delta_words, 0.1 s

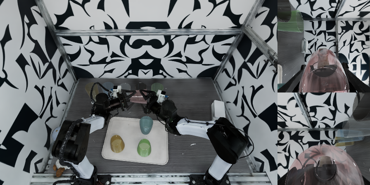R 20 660 503, -70 0 71, 0 100 0, 89. L -23 664 506, 90 -1 43, -2 -100 0, 70. Camera 894, 0 78 63, 100 0 0

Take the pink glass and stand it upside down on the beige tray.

R right 14 down 1 near 9 tipaway 0 open 1 L left 2 up 1 tipaway 0 close 27
